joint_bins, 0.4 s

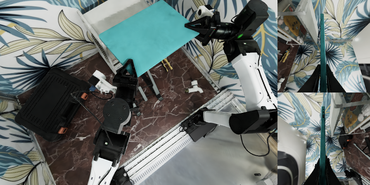R joints -32 79 76 -2 -79 90, 362 -326 423, 66 75 -2, -9 5 -99, 13. L joints -51 90 89 -1 -10 -91, 347 -67 435, 75 -66 -5, 5 -2 100, 13. Camera 177 24 814, 20 -16 -97, -56 -83 2

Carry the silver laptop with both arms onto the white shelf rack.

133 166 179 110 134 124 20 127 166 187 107 107 126 22
